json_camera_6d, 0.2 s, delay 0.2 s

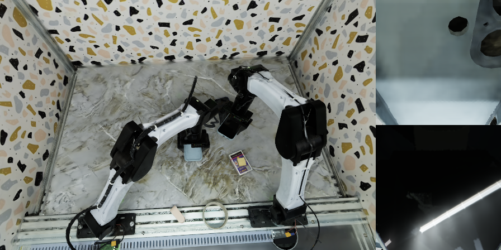R 170 7 777, -19 70 69, 81 51 -29, 74. L 21 100 797, -1 65 76, 100 -3 4, 75. Camera 775, -1 -45 -89
{"right": {"position": [0.170, 0.007, 0.777], "rotation": [0.550, -0.503, 0.666, 0.812, 0.508, -0.288], "gripper": 0.074}, "left": {"position": [0.021, 0.100, 0.797], "rotation": [-0.049, -0.758, 0.650, 0.999, -0.033, 0.037], "gripper": 0.075}}

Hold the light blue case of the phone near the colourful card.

{"right": {"position": [0.170, 0.007, 0.777], "rotation": [0.551, -0.502, 0.667, 0.812, 0.507, -0.289], "gripper": 0.034}, "left": {"position": [0.026, 0.095, 0.796], "rotation": [-0.044, -0.773, 0.633, 0.999, -0.047, 0.012], "gripper": 0.093}}
